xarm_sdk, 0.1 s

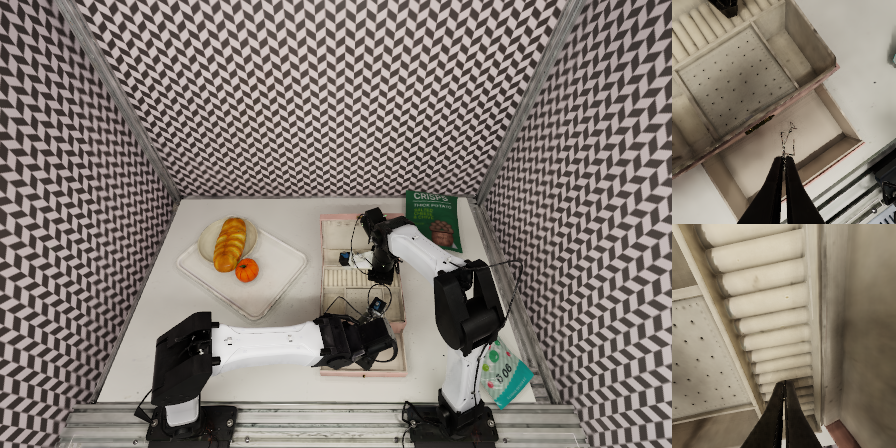R 352 -154 84, 7 3 -100, 98 -18 7, 0. L 164 -105 95, 39 -29 -87, -57 -82 2, 2. Camera -104 -41 894, 63 1 -78, 0 -100 -1
right.set_servo_cartesian([352.0, -153.9, 84.3, 176.3, -2.6, 80.0])
right.set_gripper_position(0)
left.set_servo_cartesian([164.3, -104.6, 95.2, 178.7, -29.2, -33.8])
left.set_gripper_position(22)

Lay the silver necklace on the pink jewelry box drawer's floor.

right.set_servo_cartesian([349.4, -157.5, 70.5, 177.5, -1.8, 79.4])
left.set_servo_cartesian([165.0, -125.7, 51.8, 180.3, -29.7, -33.5])
left.set_gripper_position(0)
